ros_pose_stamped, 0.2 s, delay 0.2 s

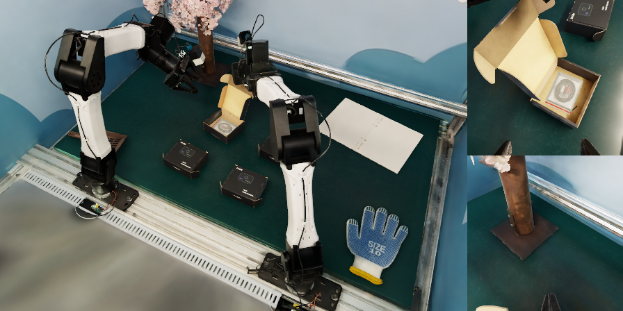R 501 102 184, 67 61 -43, 68 -73 1, 0. L 385 208 156, 24 -72 -65, -96 -29 -5, 54. Camera -366 -309 899, 57 29 -77, 45 -89 0
right_pose: {position: {x: 0.5013, y: 0.1017, z: 0.1839}, orientation: {x: -0.785, y: -0.311, z: -0.500, w: 0.192}}
right_gripper: {position: 0.0000}
left_pose: {position: {x: 0.3852, y: 0.2084, z: 0.1559}, orientation: {x: 0.724, y: -0.551, z: 0.346, w: 0.232}}
left_gripper: {position: 0.0540}

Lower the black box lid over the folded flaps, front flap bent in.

right_pose: {position: {x: 0.5017, y: 0.1016, z: 0.1820}, orientation: {x: -0.786, y: -0.311, z: -0.499, w: 0.191}}
left_pose: {position: {x: 0.3848, y: 0.2093, z: 0.1531}, orientation: {x: 0.725, y: -0.549, z: 0.345, w: 0.232}}
left_gripper: {position: 0.0539}
